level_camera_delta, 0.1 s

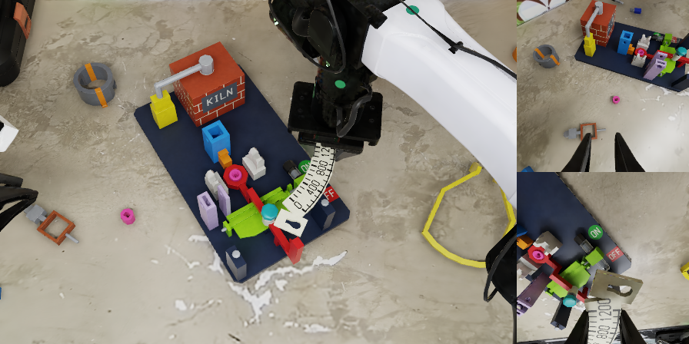R 97 565 325, 0 100 -2, 99 0 -16, 30. L -256 525 244, 47 68 57, 78 -1 -63, 22. Camera 709, 2 89 46, 100 -2 0

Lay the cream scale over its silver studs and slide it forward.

R490488478503532501470 L500500500500500500501
